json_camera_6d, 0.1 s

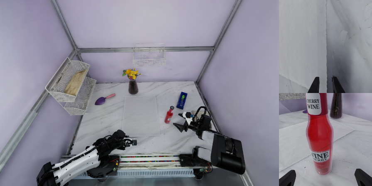R 287 200 863, -79 -27 56, 59 -61 53, 93. L -87 328 825, 44 13 89, 2 99 -15, 21. Camera 888, -1 -65 -76
{"right": {"position": [0.287, 0.200, 0.863], "rotation": [-0.201, -0.742, -0.639, 0.585, -0.614, 0.530], "gripper": 0.093}, "left": {"position": [-0.087, 0.328, 0.825], "rotation": [0.899, -0.084, -0.431, 0.020, 0.988, -0.151], "gripper": 0.021}}

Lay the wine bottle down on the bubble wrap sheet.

{"right": {"position": [0.285, 0.197, 0.858], "rotation": [-0.196, -0.735, -0.649, 0.565, -0.625, 0.539], "gripper": 0.093}, "left": {"position": [-0.085, 0.322, 0.821], "rotation": [0.898, -0.080, -0.432, 0.020, 0.990, -0.142], "gripper": 0.020}}
